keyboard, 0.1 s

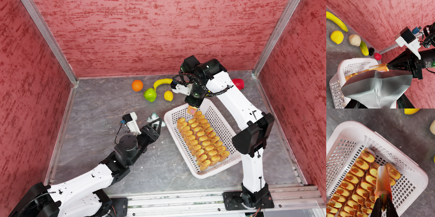R 118 680 484, -8 98 17, 48 -11 87, 5. L -38 668 382, 52 9 85, 45 -87 -19, 41. Camera 890, -1 83 56, 100 2 0

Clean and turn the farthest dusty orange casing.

R> i1 q11 l2 x5 L> x10
